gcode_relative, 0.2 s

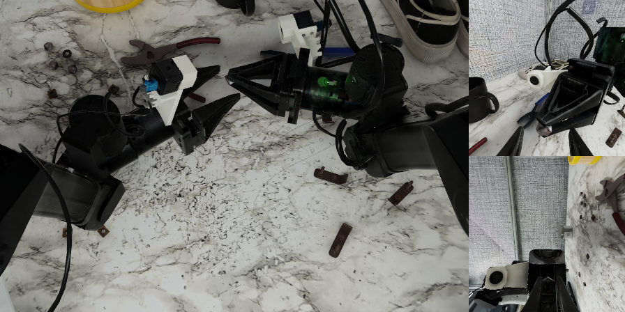R 381 17 133, 18 98 0, -1 0 -100, 12. L 369 42 133, 56 -83 -2, -83 -56 1, 46. Camera -1 9 858, 35 2 -94, 1 -100 -1

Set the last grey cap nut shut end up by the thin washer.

T1 G91 G1 X0.0 Y0.0 Z0.0 A0.0 B0.0 C0.0 S0.0
T2 G91 G1 X0.3 Y-0.3 Z0.5 A0.0 B0.0 C0.0 S46.3
